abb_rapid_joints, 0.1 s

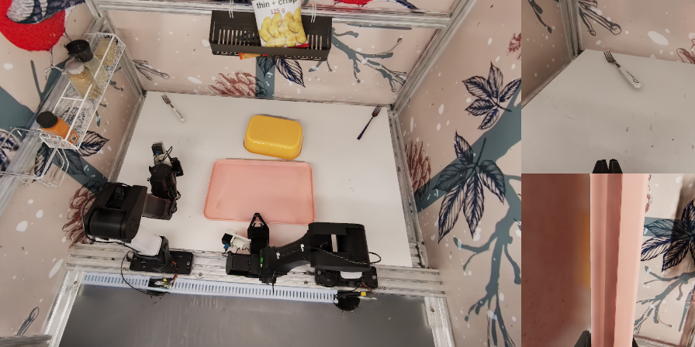R joints 93 105 42 -6 76 -23, 151 -1 86, 96 12 -24, 24 4 97, 16. L joints -2 88 12 63 -20 -5, 356 344 116, 92 31 -23, 31 -95 -2, 0. Camera -150 -19 983, 46 2 -89, 7 -100 2
T_ROB_R: MoveAbsJ [93.5,105.2,42.2,-5.8,76.0,-22.9], vmax, fine, tool0;
T_ROB_R: g_MoveTo 15.7;
T_ROB_L: MoveAbsJ [-2.4,87.8,11.6,62.7,-20.5,-4.5], vmax, fine, tool0;
T_ROB_L: g_MoveTo 0.0;

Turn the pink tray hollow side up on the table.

T_ROB_R: MoveAbsJ [93.1,109.3,43.0,-6.0,72.6,-20.0], vmax, fine, tool0;
T_ROB_R: g_MoveTo 0.0;
